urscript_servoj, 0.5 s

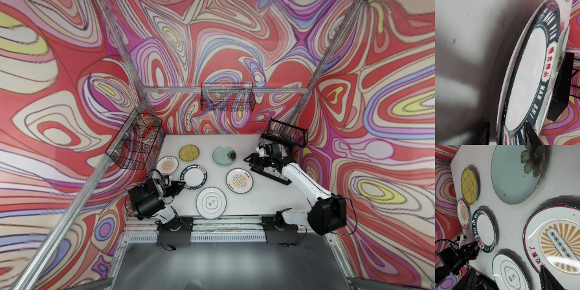R joints 15 76 59 -35 -31 45, 309 -135 201, 39 63 -68, -16 -67 -72, 61. L joints 36 88 19 -11 57 -13, 235 298 25, 58 -62 -53, 38 -37 84, 31. Camera -120 63 892, 64 -1 -77, 0 -100 0
servoj([0.2647, 1.3240, 1.0259, -0.6040, -0.5367, 0.7817]) # right
rq_move(87) # right
servoj([0.6339, 1.5378, 0.3363, -0.1858, 1.0033, -0.2324]) # left
rq_move(170) # left

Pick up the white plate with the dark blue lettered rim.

rq_move(89) # right
servoj([0.6079, 1.5581, 0.3174, -0.0829, 0.9818, -0.3062]) # left
rq_move(198) # left
